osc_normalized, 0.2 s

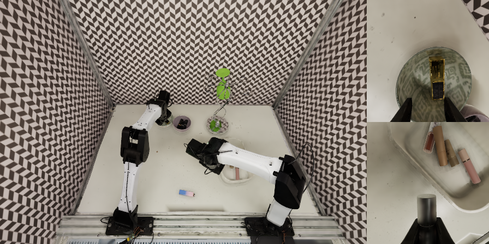R 238 -72 116, 29 -23 -93, -59 -81 2, 21. L 549 202 80, 42 7 -90, 67 -69 26, 39. Camera -115 70 877, 63 0 -78, 0 -100 0

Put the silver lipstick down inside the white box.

[0.010, -0.117, 0.031, 0.011, -0.009, 0.091, 1.00, -0.074, -0.019, -0.002, 0.009, -0.005, -0.116, 0.16]
